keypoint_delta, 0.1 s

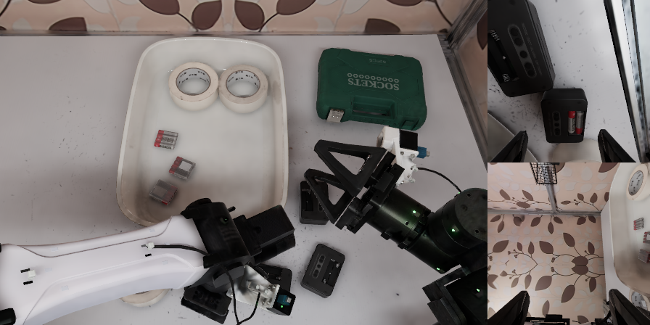R 117 458 242, -79 -1 61, 0 100 1, 77. L -16 666 128, 0 100 1, -39 1 -92, 72. Camera 729, 3 88 47, 100 -4 0

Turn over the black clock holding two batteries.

R500500500500504500500495500 L500500500498501496501501504
